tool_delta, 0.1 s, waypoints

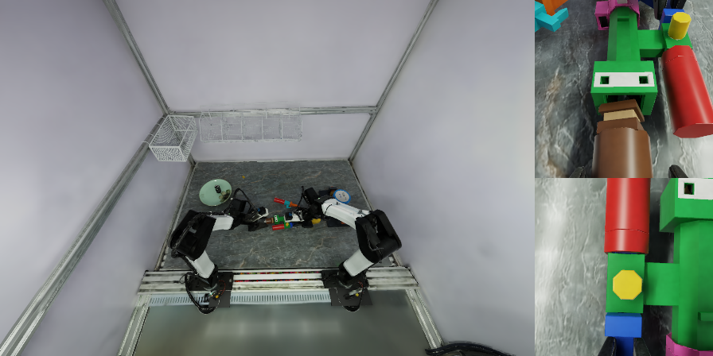R 134 840 356, -52 85 -5, -15 -3 99, 12. L -24 851 374, 83 54 11, 15 -2 -99, 46. Camera 889, -1 78 62, 100 1 0

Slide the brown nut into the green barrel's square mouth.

R500500500500500501488 L507498510500500500501
